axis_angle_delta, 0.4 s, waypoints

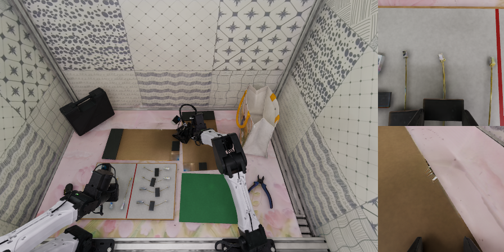R 554 -12 15, 40 74 -54, 89 -46 2, 42. L 222 254 53, 56 3 -83, 2 -100 -3, 38. Camera -116 -79 896, 63 0 -77, 0 -100 0

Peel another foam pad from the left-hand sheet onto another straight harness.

right position: -0.6 -0.4 -1.4; rotation: -0.44 0.87 -0.24 2.8
left position: 0.2 -0.2 -1.0; rotation: -0.61 -0.75 -0.27 2.6; gripper: 3.2
